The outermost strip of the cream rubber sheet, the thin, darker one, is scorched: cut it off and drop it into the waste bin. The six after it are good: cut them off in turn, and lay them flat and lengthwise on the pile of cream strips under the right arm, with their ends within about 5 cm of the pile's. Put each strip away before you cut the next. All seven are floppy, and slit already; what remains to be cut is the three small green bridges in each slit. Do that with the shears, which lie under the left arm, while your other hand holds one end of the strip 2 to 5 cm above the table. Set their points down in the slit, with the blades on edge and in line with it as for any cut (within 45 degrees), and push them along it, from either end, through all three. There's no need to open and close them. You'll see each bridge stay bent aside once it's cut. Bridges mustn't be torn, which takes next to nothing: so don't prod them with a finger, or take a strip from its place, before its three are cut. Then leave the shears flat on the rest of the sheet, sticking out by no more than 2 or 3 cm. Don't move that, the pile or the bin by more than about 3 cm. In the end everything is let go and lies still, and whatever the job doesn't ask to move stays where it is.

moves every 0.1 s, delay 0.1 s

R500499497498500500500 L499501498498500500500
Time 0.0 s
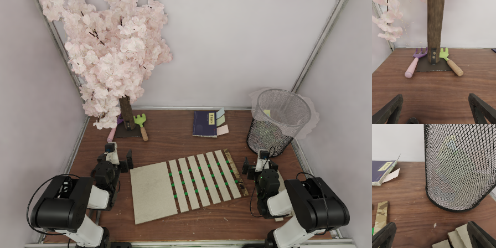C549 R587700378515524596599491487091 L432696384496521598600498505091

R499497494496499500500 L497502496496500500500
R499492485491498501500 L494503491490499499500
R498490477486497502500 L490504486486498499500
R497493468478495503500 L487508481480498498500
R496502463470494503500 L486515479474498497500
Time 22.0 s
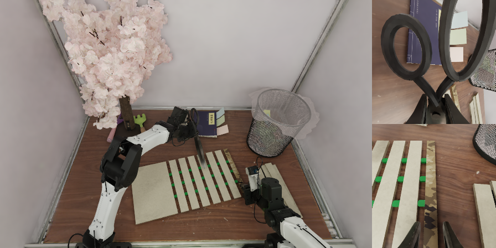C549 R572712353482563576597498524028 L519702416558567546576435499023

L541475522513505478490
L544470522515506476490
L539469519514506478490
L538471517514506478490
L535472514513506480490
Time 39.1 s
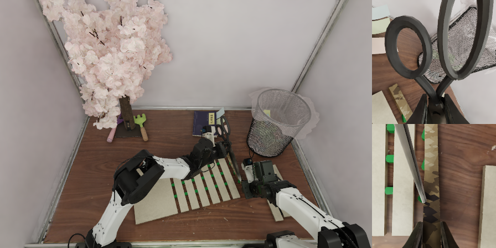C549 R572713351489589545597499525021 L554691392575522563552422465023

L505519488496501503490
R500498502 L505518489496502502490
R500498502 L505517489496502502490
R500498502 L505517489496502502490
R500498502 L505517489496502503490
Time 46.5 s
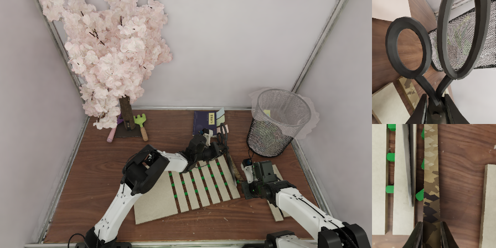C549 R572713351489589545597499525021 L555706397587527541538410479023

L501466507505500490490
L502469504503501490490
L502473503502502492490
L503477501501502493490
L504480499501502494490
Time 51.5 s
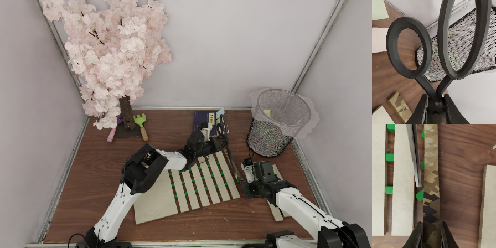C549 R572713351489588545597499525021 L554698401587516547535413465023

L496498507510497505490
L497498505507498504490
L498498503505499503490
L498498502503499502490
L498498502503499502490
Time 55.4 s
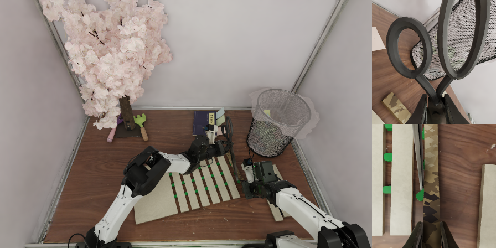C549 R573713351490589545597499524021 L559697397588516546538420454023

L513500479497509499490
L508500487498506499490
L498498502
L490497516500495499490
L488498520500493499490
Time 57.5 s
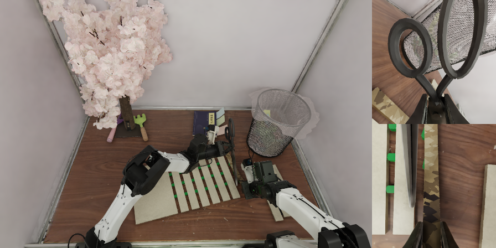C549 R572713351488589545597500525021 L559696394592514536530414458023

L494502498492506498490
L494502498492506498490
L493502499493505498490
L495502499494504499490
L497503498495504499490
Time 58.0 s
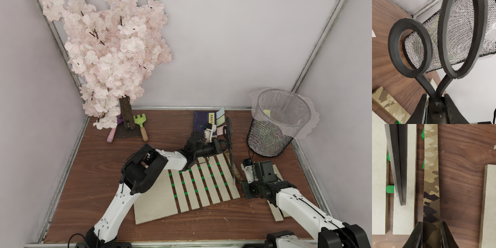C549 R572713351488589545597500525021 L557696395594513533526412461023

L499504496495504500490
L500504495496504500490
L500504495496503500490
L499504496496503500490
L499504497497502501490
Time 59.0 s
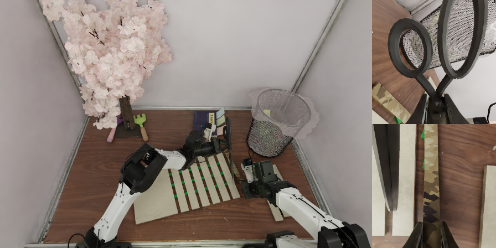C549 R572713351489588545597500525021 L557696395595513529524410463022

L500504500
L500503500
hold
hold
hold
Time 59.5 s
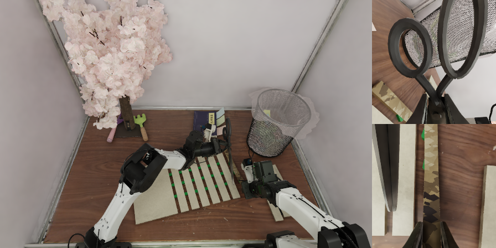C549 R572713351489588545597500525021 L557697394595515529525410464022

hold
R500493500 L499499502500499500490
R500486501 L498499503499498499490
R500472502501501501490 L495500506498497499490
R501460502 L492500509496495498490
R502460500502501501490 L491500510496494498490
R503461497 L489500512496493498490
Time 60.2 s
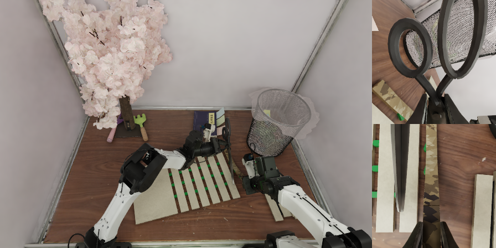C549 R571702355488586550597499525021 L556697396594515530525409468022

R503464493498501500490 L488500512496493498490
R503460493 L488501511496493498490
R503467493498501500490 L490501508497494498490
R504467493499501500490 L489500509497494498490
R504467491 L488500509498494498490
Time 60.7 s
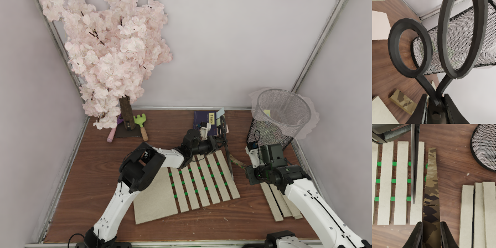C549 R571687356487585551597499525021 L553698400592516536526407474022

R504459493499501500490 L486499510498493498490
R504465495 L487499509499494498490
R504467495499502500490 L487497510499494497490
R505469494498502500490 L487495510500493497490
R504462497 L486495511500493497490
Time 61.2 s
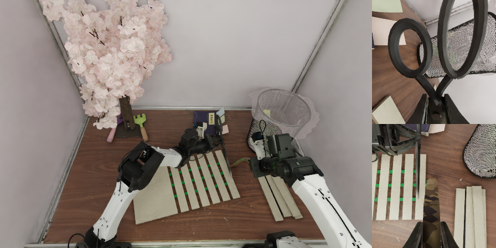C549 R571672356487584553597499525021 L549699403590517540527406479022

R504468498 L488496509501494497490
R504469500500502501490 L487495509501494497490
R505470501501502501490 L486495510502493497490
R504463504503503501490 L485496511502493498490
R503469504504502501490 L487495509502494498490
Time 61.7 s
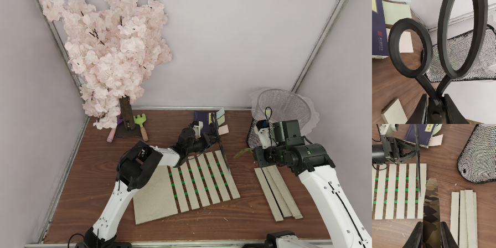C549 R571656359487581557597499524021 L545700407587517546527405482022

R502470506505502501490 L487494509502494498490
R502470509505502502490 L486494509502493498490
R501462514508503502490 L485494509502493497490
R501468512507503502490 L488493508503494497490
R502467512508503502490 L487493508503494497490
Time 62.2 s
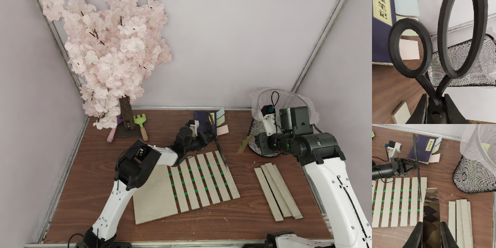C549 R570643363486575565598499522021 L541700410584517551528405485022

R502466513508503502490 L487493508503494498490
R501460517510503502490 L486494508503493498490
R501467513509502502490 L488494507503494498490
R502467513509502502490 L488494507504494498490
R502465515509502502490 L487493507504495498490
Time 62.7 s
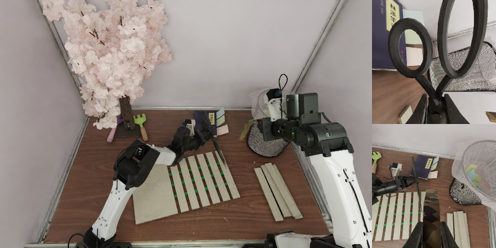C549 R570630369485567573598499520021 L537700413582517555529405486022

R500457519511503503490 L487493507504494499490
R501466515510503502490 L488493506504495499490
R504467515510503502490 L489493506504495499490
R506465517510504502490 L489493505505496499490
R507457521512504503490 L489494505505495499490
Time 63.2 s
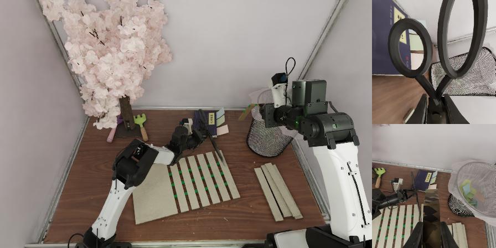C549 R569617375485557581598500519021 L534700415579517559530406487022

R518462523512507502490 L489494505506495500490
R529469522511510502490 L489493505506496500490
R530477519509510501490 L491492504506496500490
R534482519508511501490 L492492503507497501490
R538486519508512500490 L493492502507497501490
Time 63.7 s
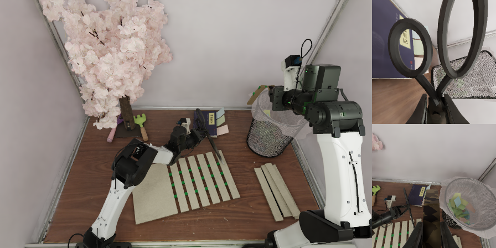C549 R577607383492549587600500509021 L532700417577517561532406486022

R544488519509513500490 L494492501507498501490
R535489516508510500490 L495492501507498500490
R534495518506510500490 L495493501507498501490
R535501520504510500490 L495493501507498501490
R539506522502511500490 L495494501507499501490
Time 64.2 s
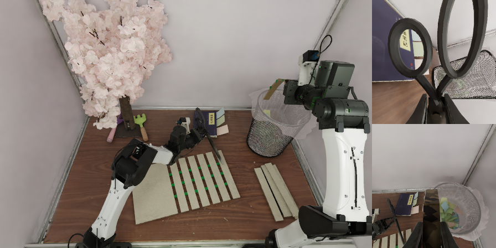C549 R591606388505544590600500494021 L531700417577516562534407483022

R536518524498510501490 L496494501507499501490
R531526524496508501490 L498494501506499501490
R526529522494507501490 L499495500505499501490
R519521516496505501490 L499497499503500501490
R515518514497504501490 L500498499
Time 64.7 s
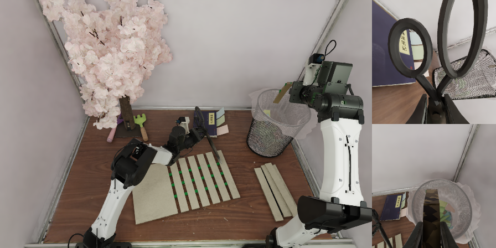C549 R602616396514552585599500484021 L530699418576514563535409478022

R513516510497503501490 L500498499
R513516510497503501490 L500498499
R512517511496503501490
R510517510496502501490
R509514507497502500490
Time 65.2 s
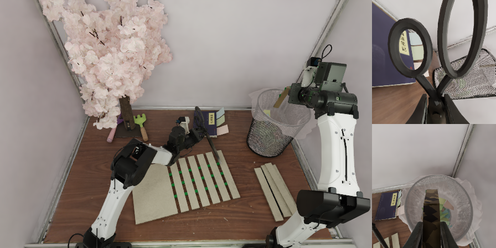C549 R604622399514556581598500482021 L530699417576514563536409477022

R509511504498502500490
R509509503498502500490
R510510504497502500490
R510511505497502500490
R509510504498502500490
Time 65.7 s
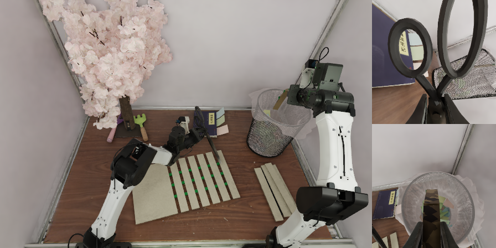C549 R605626401515559579598500482021 L530698417576514563535409477022

R507505502
R507501500
R506501500
R506501500
R506501500
R506500500
R504498501
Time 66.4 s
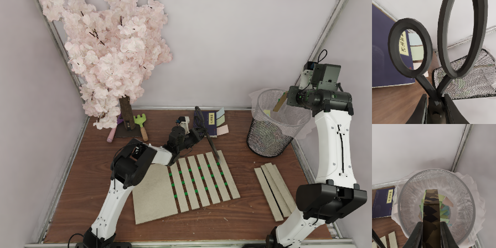C549 R607628401516561578598500480021 L530698417576514563535409477022

R502496501
R500496501
R499497500
R499498500
hold
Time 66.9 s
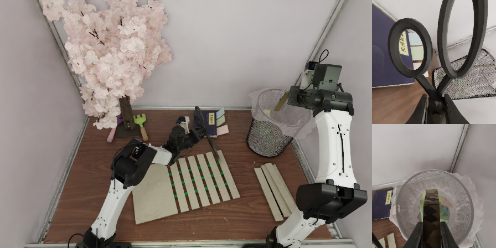C549 R607627401516560578598500480021 L530698417576514563535409477022

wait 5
R500499499500500500518
R500499499500500500518
R500499499500500500516
hold
hold
hold
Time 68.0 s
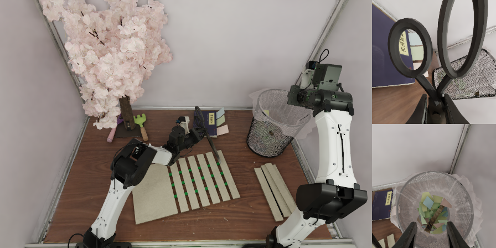C549 R607627402516559579598500480038 L530698417576514563535409477022

hold
hold
hold
hold
hold
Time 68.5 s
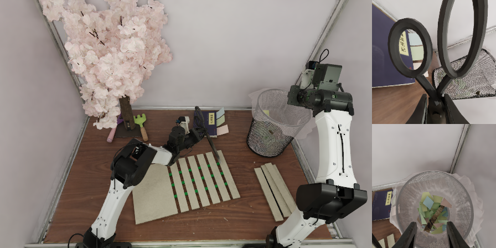C549 R607627402516559579598500480038 L530698417576514563535409477022

hold
hold
hold
hold
R496501496
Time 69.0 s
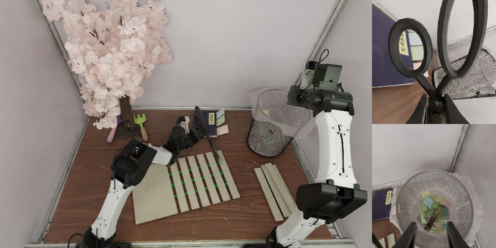C549 R607627401516560578598500480038 L530698417576514563535409477022

R491503492500498500500
R482507483499497500500
R473512477498495500500
R474511482499495500500
R474513483500495501500
R475517483500496501500
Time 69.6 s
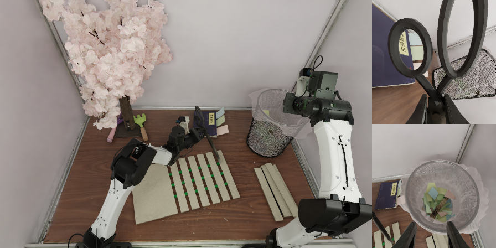C549 R599629392512561578599499485038 L530698417576514563535409477022

R471523479499495501500
R471525479499495501500
R474526480500495501500
R477529481500495501500
R478533482500495501500
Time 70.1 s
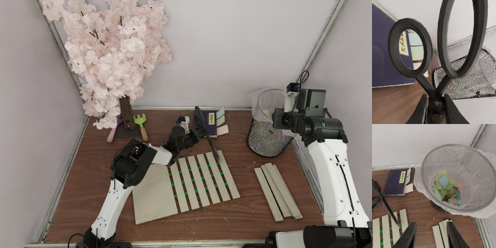C549 R589637382506563577600499493038 L530698417576514563535409477022

R479534484500496501500
R480535485500496501500
R486525492
R486525492501498501500
R485528490501497501500
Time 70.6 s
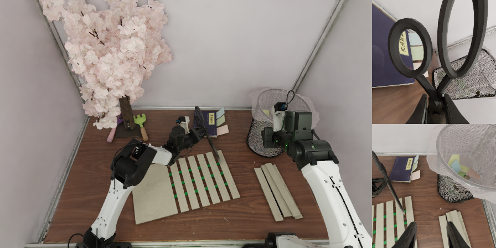C549 R581649373500565576600499500038 L530698417576514563535409477022

R481536484500496501500
R486527489500497501500
R486526490500497501500
R486529491500497501500
R482539485499496501500
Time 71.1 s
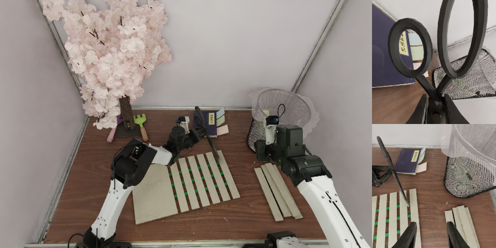C549 R575660366495565576600500507038 L530698417576514563535409477022

R487531489
R489530492500498501500
R489532493501499501500
R486542489499497501500
R490532492
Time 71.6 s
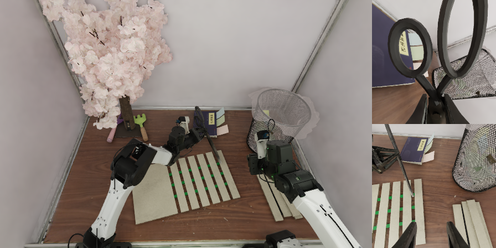C549 R569673359490567574599500513038 L530698417576514563535409477022

R492531495500499501500
R491533495501499501500
R488544491500497501500
R492534494
R492531495501499502500
